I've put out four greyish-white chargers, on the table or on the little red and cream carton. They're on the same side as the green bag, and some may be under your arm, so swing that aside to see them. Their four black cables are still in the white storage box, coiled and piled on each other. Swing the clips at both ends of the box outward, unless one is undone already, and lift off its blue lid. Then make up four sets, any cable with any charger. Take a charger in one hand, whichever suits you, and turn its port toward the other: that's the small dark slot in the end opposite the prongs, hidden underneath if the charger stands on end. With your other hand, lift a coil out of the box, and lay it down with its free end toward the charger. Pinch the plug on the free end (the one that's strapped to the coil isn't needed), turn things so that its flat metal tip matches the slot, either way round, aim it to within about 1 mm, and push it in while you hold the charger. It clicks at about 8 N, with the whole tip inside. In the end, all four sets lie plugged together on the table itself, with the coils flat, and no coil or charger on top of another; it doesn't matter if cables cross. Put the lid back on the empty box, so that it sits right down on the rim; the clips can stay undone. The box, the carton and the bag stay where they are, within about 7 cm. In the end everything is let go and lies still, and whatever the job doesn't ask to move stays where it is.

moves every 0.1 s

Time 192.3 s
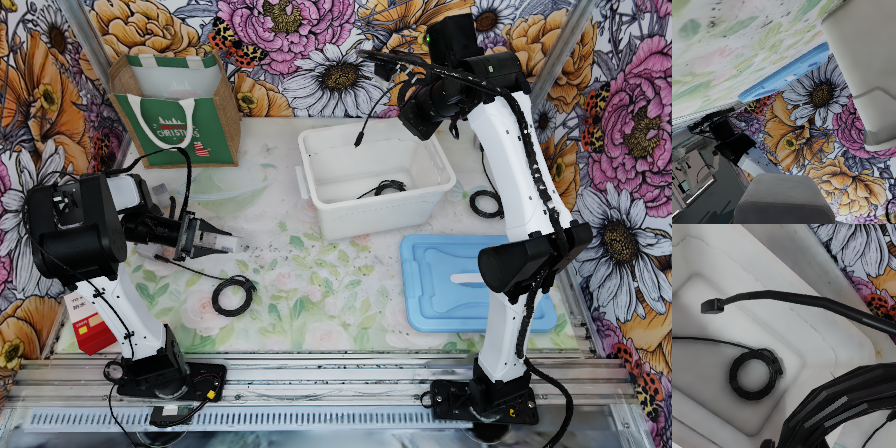C557 R535633393476578558560465572016 L446684351594534500518450585035

hold
R492496488498502504490
R483493476496505507490
R475489465495506511490
R480485467496505509490
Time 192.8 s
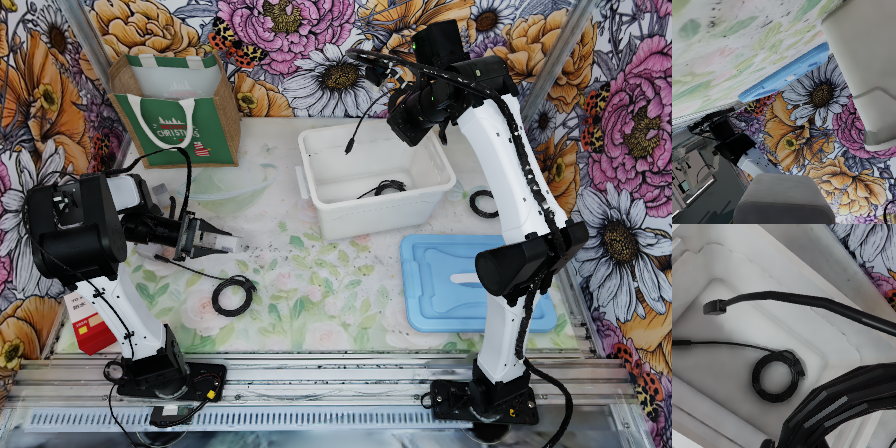C557 R529635389474580554564472572016 L446684351594534500518450585035

R484477463497506511490
R485474461498508512490
R481474456497509514490
R485478462497507511490
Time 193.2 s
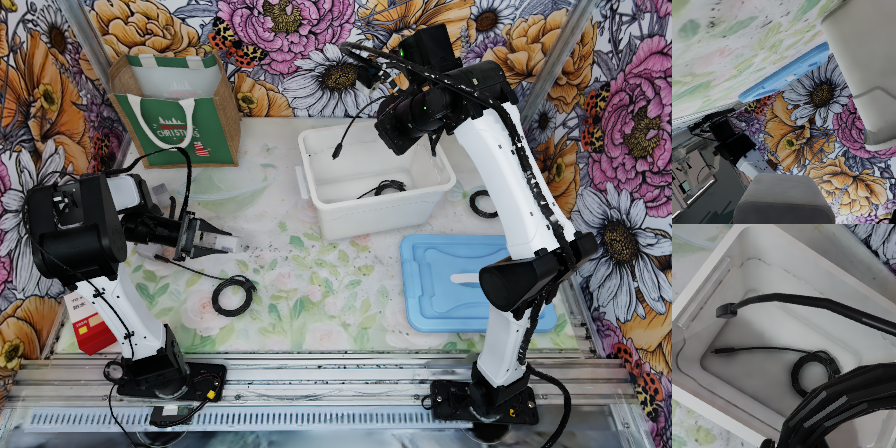C557 R522631380469579553571482568016 L446684351594534500518450584035

R484482463496507511490
R484489463495509511490
R482491459494510512490
R478493456492510511490
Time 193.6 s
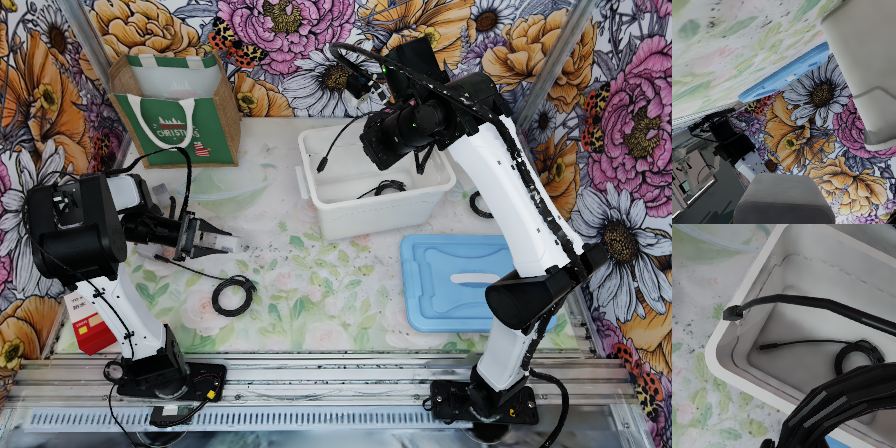C557 R515631369465580549576493565016 L446684351594534500518450584035

R477492459492512511490
R481497464491514509490
R483506463488514507490
R485510463487515506490
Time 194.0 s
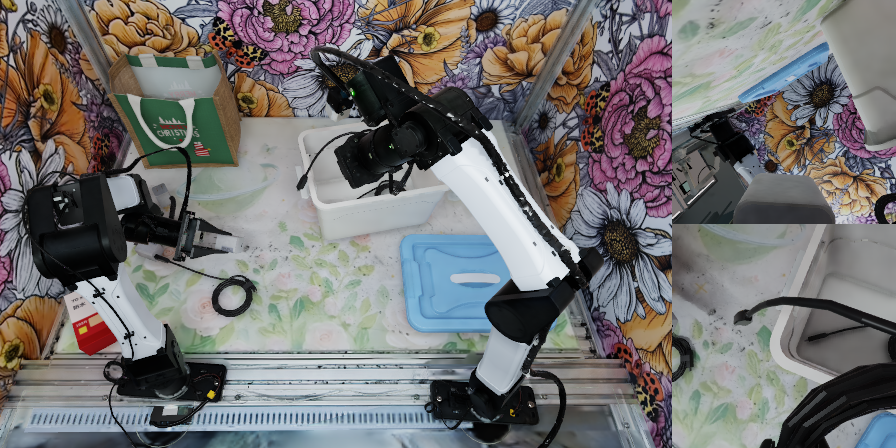C557 R505633359463582544582506557016 L446684351594534500518449584035

R487511463488515506490
R486510463488515506490
R486509463488515507490
R485506466489515507490
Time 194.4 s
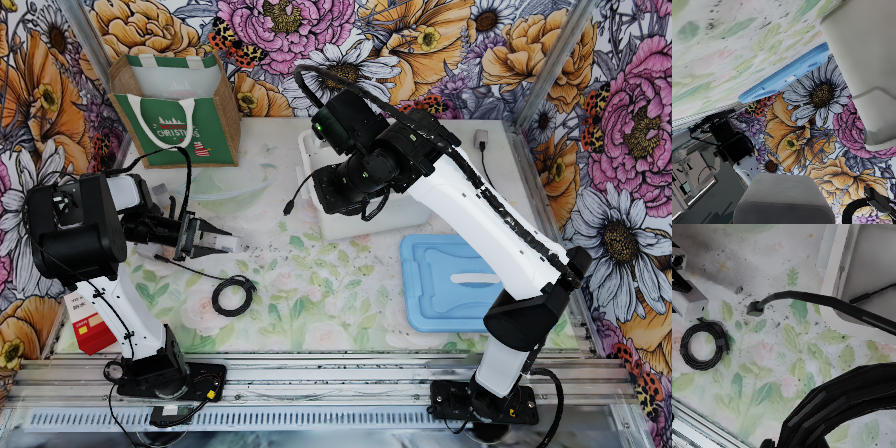C557 R497640347465587535587517546016 L446684351594535500519449584035

R485509466489515507490
R484510467489515507490
R486511470489514507490
R488514474489514505490
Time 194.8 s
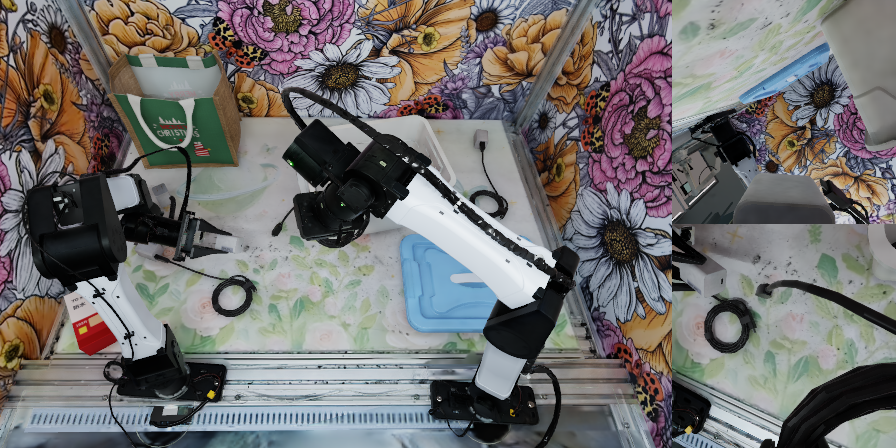C557 R490647337466590528591525532016 L446684351594535500519449584035

R489518477489513504490
R491518480490510503490
R493525484491507497490
R496531488491504492490
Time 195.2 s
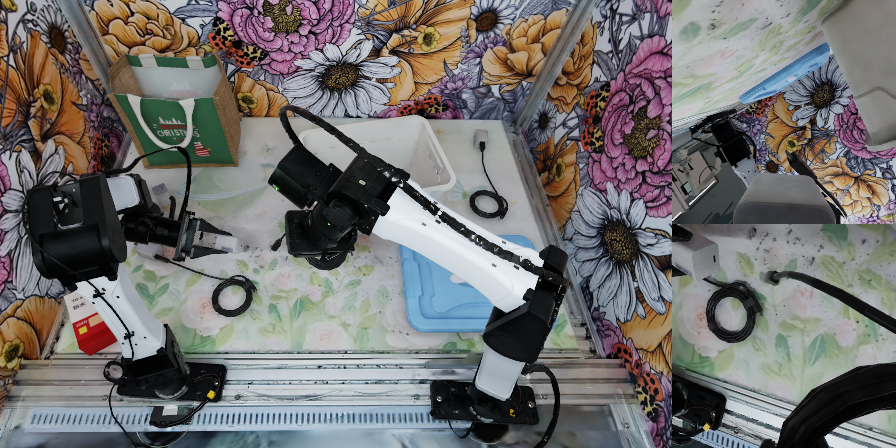C557 R487654332468592522594527521016 L446684351594535500519449584035

R497537491491502488490
R502545492491501485490
R507546492491500484490
R510546491491500484490
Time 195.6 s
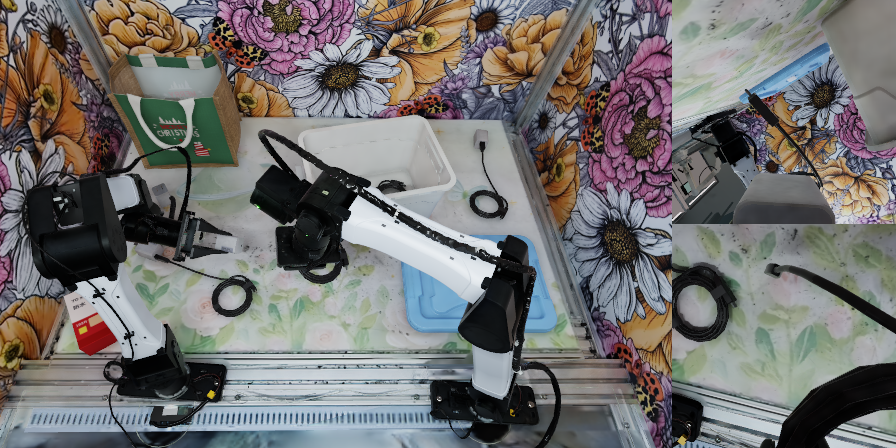C557 R485668331480597515597517517016 L446684351594535500519449584035

R510532492493500488490
R512532491494499489490
R515533490495499491490
R517540489494499490490
